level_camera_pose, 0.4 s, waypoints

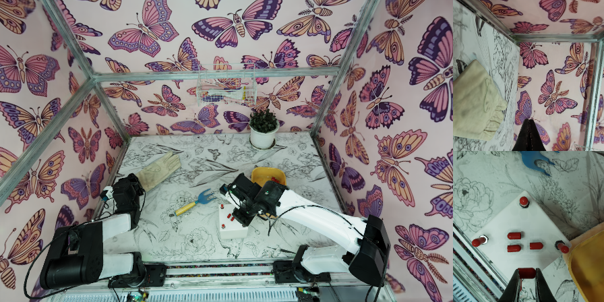R 38 712 305, -28 94 22, 60 -1 80, 17. L -432 723 484, -37 23 90, -9 -97 21, 0. Camera 874, -1 76 65, 100 2 0
R509678326472594522560499580017 L392681371463523590491403521000

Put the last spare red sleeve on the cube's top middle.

R508681324469593521557500582014
